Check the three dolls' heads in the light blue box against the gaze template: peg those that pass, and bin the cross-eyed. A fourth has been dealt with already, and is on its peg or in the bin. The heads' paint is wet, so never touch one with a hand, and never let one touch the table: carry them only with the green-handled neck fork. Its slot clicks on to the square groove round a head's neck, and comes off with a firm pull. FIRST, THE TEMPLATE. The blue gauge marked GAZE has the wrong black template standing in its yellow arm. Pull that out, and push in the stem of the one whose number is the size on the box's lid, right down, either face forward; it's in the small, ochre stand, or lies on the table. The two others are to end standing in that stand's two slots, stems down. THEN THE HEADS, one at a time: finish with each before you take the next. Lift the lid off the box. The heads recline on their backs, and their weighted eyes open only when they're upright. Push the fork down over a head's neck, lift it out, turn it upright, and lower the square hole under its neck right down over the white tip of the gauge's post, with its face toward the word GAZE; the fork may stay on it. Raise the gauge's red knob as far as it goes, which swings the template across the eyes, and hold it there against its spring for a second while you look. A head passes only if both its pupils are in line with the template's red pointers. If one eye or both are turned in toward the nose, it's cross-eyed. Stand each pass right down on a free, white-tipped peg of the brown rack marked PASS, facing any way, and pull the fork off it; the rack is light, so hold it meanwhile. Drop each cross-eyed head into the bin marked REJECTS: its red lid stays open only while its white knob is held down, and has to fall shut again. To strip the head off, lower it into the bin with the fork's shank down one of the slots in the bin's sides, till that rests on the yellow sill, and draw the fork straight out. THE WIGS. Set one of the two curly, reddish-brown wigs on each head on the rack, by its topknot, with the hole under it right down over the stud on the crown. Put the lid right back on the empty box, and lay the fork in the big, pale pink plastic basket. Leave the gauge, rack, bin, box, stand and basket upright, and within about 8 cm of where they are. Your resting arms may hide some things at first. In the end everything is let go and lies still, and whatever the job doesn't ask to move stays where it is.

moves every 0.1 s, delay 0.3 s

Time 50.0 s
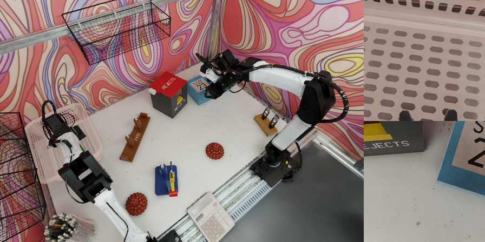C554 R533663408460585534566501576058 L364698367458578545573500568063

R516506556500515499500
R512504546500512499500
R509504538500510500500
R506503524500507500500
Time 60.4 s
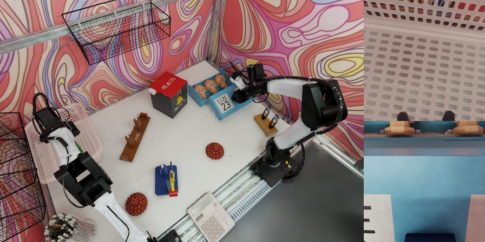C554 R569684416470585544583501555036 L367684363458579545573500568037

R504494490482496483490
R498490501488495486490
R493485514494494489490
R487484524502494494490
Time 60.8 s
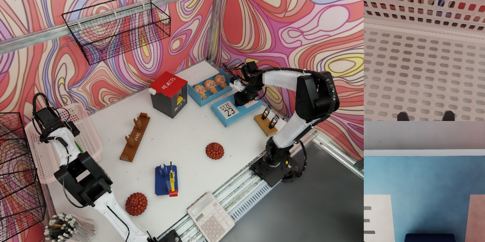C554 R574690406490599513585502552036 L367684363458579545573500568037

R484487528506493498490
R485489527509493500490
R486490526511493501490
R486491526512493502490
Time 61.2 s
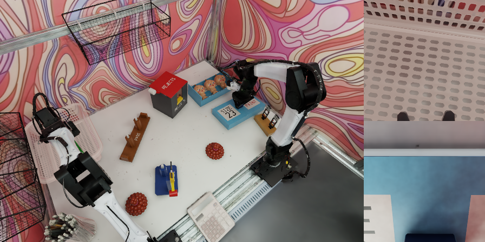C554 R574689406498600500585501552036 L367684363458579545573500568037

R486491526512493502490
R486491526512493502490
R486491526512493502490
R486491526512493502490
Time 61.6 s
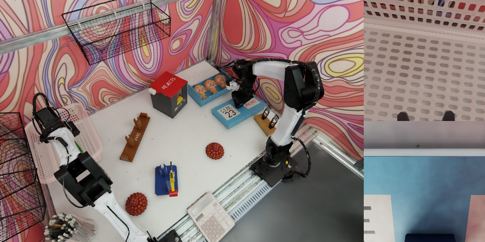C554 R574688406499600499585501552036 L367684363458579545573500568037

R486491526512493502490
R486491526512493502490
R486491526512493502490
R486491526512493502490
R486491526512493502490
R486491526512493502490
R500500500500500500490
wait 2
R498499502
R498498503
R497497504
R497497505502498500490
R497496505502498500490
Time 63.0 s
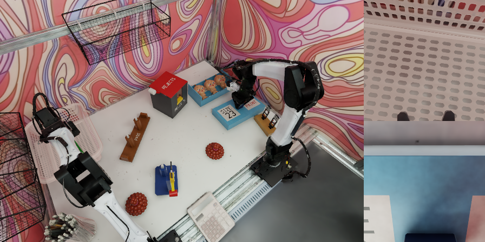C554 R574689405500600497586501551036 L367684363458579545573500568037

R498496505502498500524 L504497496499500499490
R498497505502498500524 L507495493498500497490
R498496505502498500522 L513481494501499495490
R495491515508497503500 L517466495505498493490
R493488520511497504500 L531444504516497488490
R493489520511498504500 L545423513527495484490
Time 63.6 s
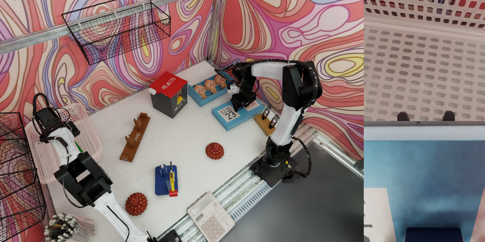C554 R576691401503599489587503550058 L368685362459580544573500568037

R495484513508498503500 L563414520536495479490
R498479505504499501500 L575418525541494475490
R496471506505503501500 L583432530542496472490
R493465507506507502500 L585444531542497470490
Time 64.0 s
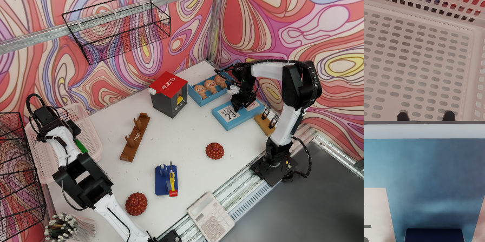C554 R575690403502600493586502550059 L376674362468579552566479572037

R476458515517514508500 L583449528542496470490
R461453523526520514500 L580446525542495470490
R444452522531523523495 L578439524544495471490
R435454524532525530495 L576433523545495471490
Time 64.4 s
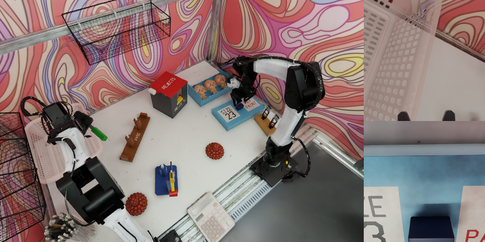C554 R573682406499600500588501548059 L399663367481566573552444564037

R432461517527523536500 L575434519545495471490
R430464512522521540500 L574436515545494471490
R429464506517518544500 L571442512541494472490
R427459502514516547500 L567446509539494473490
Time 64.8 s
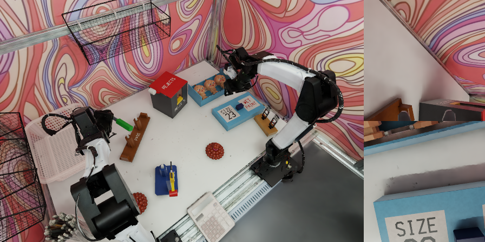C554 R556668410481593530593507535055 L424657373492544590525414544037

R427456495509513550500 L559453508533495477490
R427453490505511552500 L552461506528495480490
R429452483501508553494 L541473507520497485490
R431451477497506553494 L533489508513499489490
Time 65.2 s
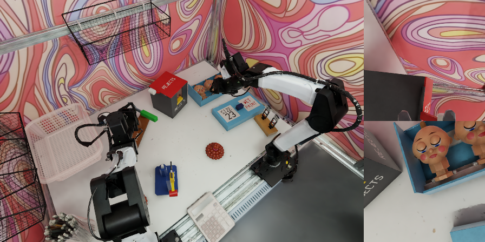C554 R536660407456576548590536524055 L449651379497518598498402517037

R436450469494504552500 L521501506506500494490
R440448463491503552500 L514504503502501498490
R447452455489500548500 L507497500
R454455451488500545500 L504492499504501500490
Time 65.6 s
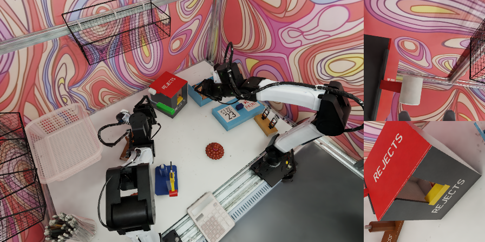C554 R515652398431553550568571518049 L464646383498502600484401502037

R465464452489499537495 L503491498504501500490
R472473455490498530495 L503491498504501500490
R480485466492499521500 L504491498504501500490
R484494475494499515500 L504491498504501501490
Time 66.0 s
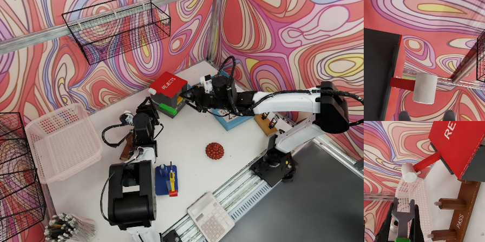C554 R497643376412526539532594509047 L466649383498503600482402503037

R488502486497500508500 L503492498503501501490
R491506492498500504500 L503494498
R494503498500501503500 L503497498
R496500501500501504500 L503498498
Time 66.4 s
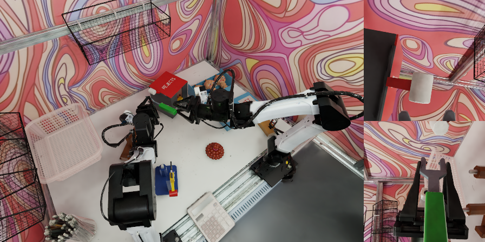C554 R492642364407517533519598503045 L466647383498501600483402501037

R497498502500501504500 L502499498
R498497502500501504500
R498498502500501504500
R498498502500501504500
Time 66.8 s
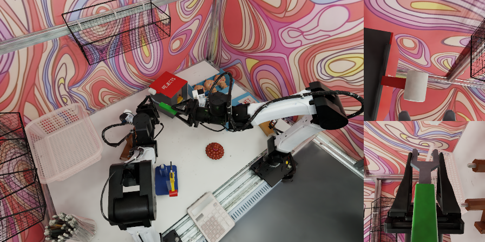C554 R491643363407518533520598502045 L466647383498500600483402500037

R498499502500501503500 L500498499
R499499502 L500497499
R500498501 L500497500
R500498501 L500497500
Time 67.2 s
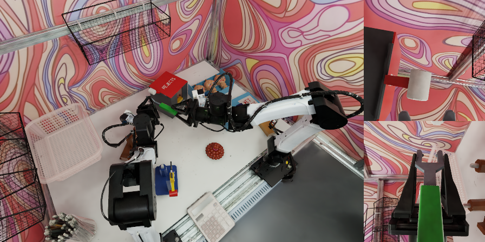C554 R490643364407516533518598502045 L466647383498501600483401500037

L500497500
L500498500
hold
hold
